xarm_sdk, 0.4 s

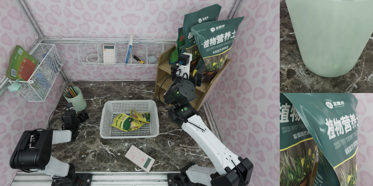R 350 -279 500, 80 -57 22, -60 -78 17, 80. L 379 365 70, 83 29 -47, 35 -93 5, 94. Camera -116 -57 883, 63 0 -77, 0 -100 0
right.set_servo_cartesian([349.7, -279.2, 499.9, 39.0, -73.9, 104.4])
right.set_gripper_position(722)
left.set_servo_cartesian([379.0, 364.6, 70.3, 173.8, -61.8, 26.2])
left.set_gripper_position(846)

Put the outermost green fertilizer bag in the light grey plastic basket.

right.set_servo_cartesian([384.6, -312.8, 496.6, 33.4, -72.7, 104.7])
right.set_gripper_position(724)
left.set_servo_cartesian([379.0, 364.7, 70.4, 173.9, -61.8, 26.1])
